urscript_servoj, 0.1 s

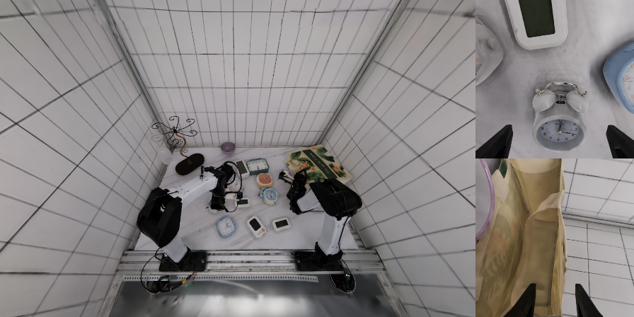R joints 14 115 30 80 49 -93, 416 -330 113, 82 -57 -5, 12 8 99, 40. L joints -31 99 69 -61 -1 61, 259 151 81, 0 1 -100, -100 5 0, 92. Camera -54 60 800, 65 0 -76, 0 -100 0
servoj([0.2423, 2.0154, 0.5260, 1.3946, 0.8591, -1.6205]) # right
rq_move(145) # right
servoj([-0.5465, 1.7251, 1.2115, -1.0686, -0.0108, 1.0722]) # left
rq_move(3) # left

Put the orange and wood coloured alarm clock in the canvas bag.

servoj([0.3050, 1.9450, 0.4400, 1.3757, 0.8880, -1.5973]) # right
rq_move(1) # left
